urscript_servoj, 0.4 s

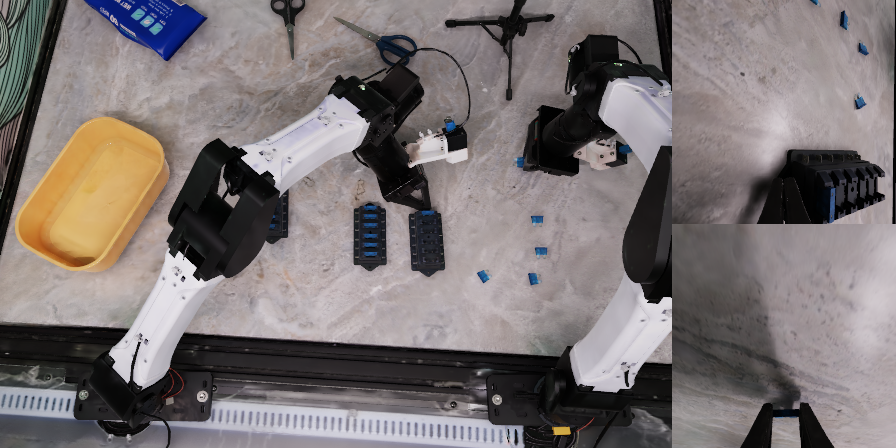R joints -4 115 78 -51 -11 94, 374 -296 20, 6 19 -98, -99 13 -3, 17. L joints -41 145 118 -57 44 28, 299 -119 19, -40 -57 -72, -82 -12 55, 0. Camera -2 -5 845, 31 3 -95, 1 -100 -3
servoj([-0.0701, 2.0044, 1.3628, -0.8935, -0.1910, 1.6355]) # right
rq_move(206) # right
servoj([-0.7239, 2.5320, 2.0644, -0.9997, 0.7670, 0.4875]) # left
rq_move(255) # left

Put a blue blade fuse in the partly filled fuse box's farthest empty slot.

servoj([0.0761, 1.7116, 1.1785, -0.7793, 0.0293, 1.4780]) # right
rq_move(248) # right
servoj([-0.7220, 2.5549, 2.0364, -0.9965, 0.7113, 0.4967]) # left
